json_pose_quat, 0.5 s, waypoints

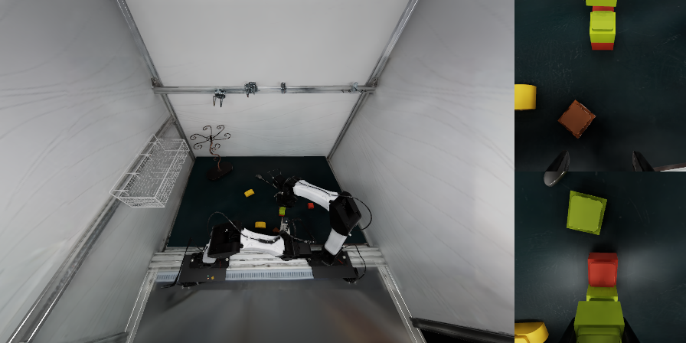R 266 -102 80, 3 4 -100, -16 -99 -4, 31. L 102 -77 72, 61 -10 -78, -16 -99 0, 53. Camera -133 65 886, 64 -1 -77, -2 -100 0
{"right": {"position": [0.266, -0.102, 0.080], "rotation": [0.019, -0.996, 0.083, -0.016], "gripper": 0.031}, "left": {"position": [0.102, -0.077, 0.072], "rotation": [0.026, 0.941, -0.076, 0.328], "gripper": 0.053}}

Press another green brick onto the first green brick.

{"right": {"position": [0.266, -0.104, 0.069], "rotation": [0.018, -0.996, 0.084, -0.011], "gripper": 0.000}, "left": {"gripper": 0.054}}
